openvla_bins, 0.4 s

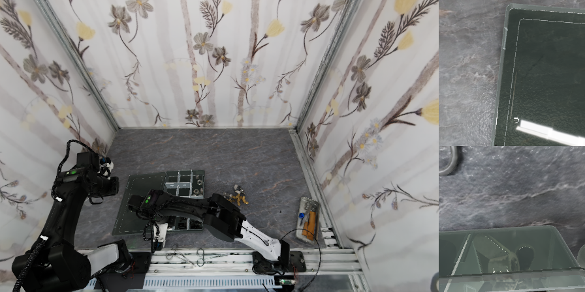R -226 331 827, -2 58 82, -100 -3 0, 27. L -438 182 793, -5 36 93, 99 -13 10, 20. Camera 887, 0 -64 -77

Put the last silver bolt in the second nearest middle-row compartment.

128 100 96 128 128 130 75 128 128 128 128 128 128 54
